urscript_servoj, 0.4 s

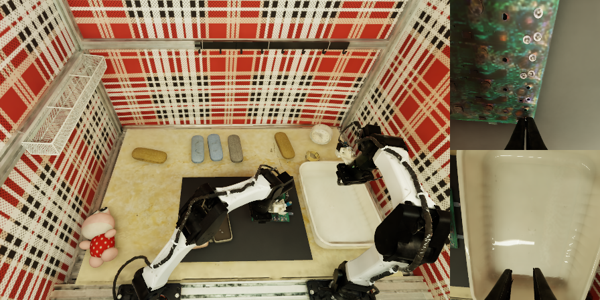R joints -12 92 86 -74 -2 -17, 314 -361 174, 16 2 -99, 9 -100 0, 20. L joints -56 135 113 -71 -2 30, 251 -60 30, -1 6 -100, -100 -6 1, 3. Camera -128 80 895, 64 -3 -77, -2 -100 1
servoj([-0.2178, 1.6124, 1.4928, -1.2993, -0.0434, -0.3050]) # right
rq_move(201) # right
servoj([-0.9790, 2.3500, 1.9662, -1.2385, -0.0418, 0.5202]) # left
rq_move(245) # left

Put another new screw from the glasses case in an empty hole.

rq_move(200) # right
servoj([-0.9782, 2.3662, 1.9660, -1.2319, -0.0402, 0.5919]) # left
rq_move(255) # left
